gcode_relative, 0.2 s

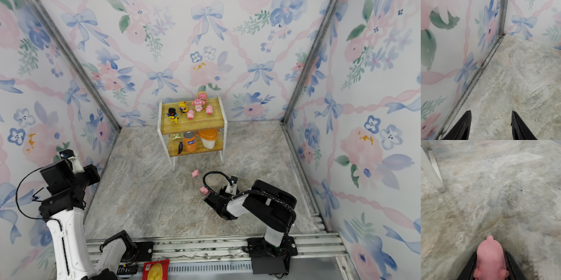R 270 -170 17, 80 -32 -50, -37 -93 0, 28. L 253 432 281, 74 34 -58, 42 -91 1, 48. Camera -100 -71 892, 62 1 -78, -3 -100 -3

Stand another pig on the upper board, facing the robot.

T1 G91 G1 X0.0 Y0.0 Z0.0 A0.0 B0.0 C0.0 S21.7
T2 G91 G1 X0.0 Y0.0 Z0.0 A0.0 B0.0 C0.0 S48.6
